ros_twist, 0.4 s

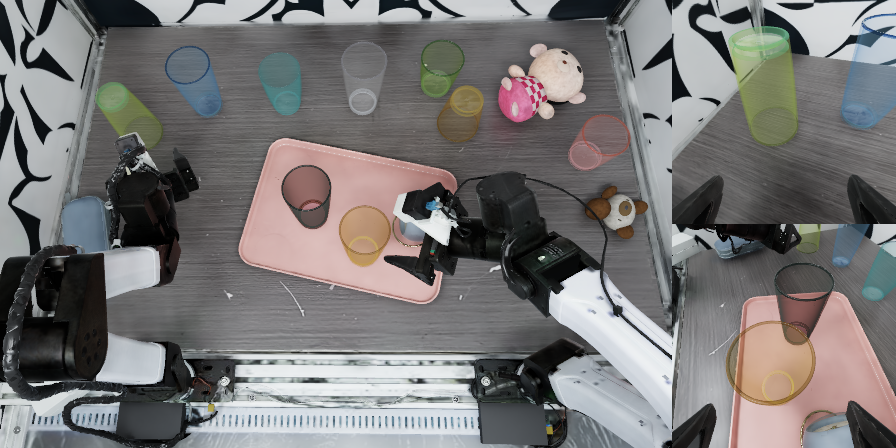R 222 -76 161, 26 81 -52, 95 -30 1, 90. L 381 369 85, 86 34 -38, 34 -94 -4, 90. Camera 2 1 873, 31 3 -95, 0 -100 -3

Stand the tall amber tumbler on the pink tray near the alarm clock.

right_twist: {linear: {x: 0.001, y: 0.011, z: -0.009}, angular: {x: 0.00, y: 0.00, z: 0.02}}
right_gripper: {position: 0.090}
left_twist: {linear: {x: 0.000, y: 0.000, z: 0.000}, angular: {x: 0.00, y: 0.00, z: 0.00}}
left_gripper: {position: 0.090}
